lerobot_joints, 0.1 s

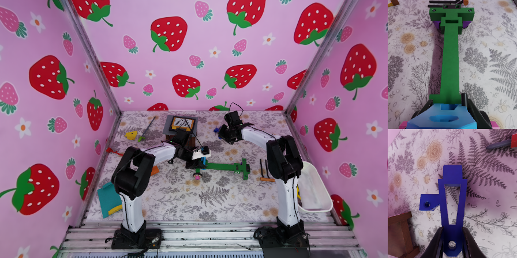R joints 21 125 93 -24 -4 49, 510 -100 55, 51 27 -82, -34 -81 -48, 24. L joints -26 110 67 -20 45 58, 322 14 70, -5 -76 -65, -100 8 -3, 40. Camera -122 61 885, 64 0 -77, -1 -100 -1
{"right_j1.pos": 20.8, "right_j2.pos": 125.0, "right_j3.pos": 92.8, "right_j4.pos": -24.2, "right_j5.pos": -4.2, "right_j6.pos": 49.4, "right_grip.pos": 26, "left_j1.pos": -26.2, "left_j2.pos": 110.1, "left_j3.pos": 67.1, "left_j4.pos": -20.3, "left_j5.pos": 44.7, "left_j6.pos": 58.1, "left_grip.pos": 42}

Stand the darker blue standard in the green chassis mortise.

{"right_j1.pos": 18.0, "right_j2.pos": 117.8, "right_j3.pos": 91.4, "right_j4.pos": -32.6, "right_j5.pos": -12.5, "right_j6.pos": 58.2, "right_grip.pos": 0, "left_j1.pos": -26.2, "left_j2.pos": 110.1, "left_j3.pos": 67.1, "left_j4.pos": -20.3, "left_j5.pos": 44.7, "left_j6.pos": 58.1, "left_grip.pos": 0}
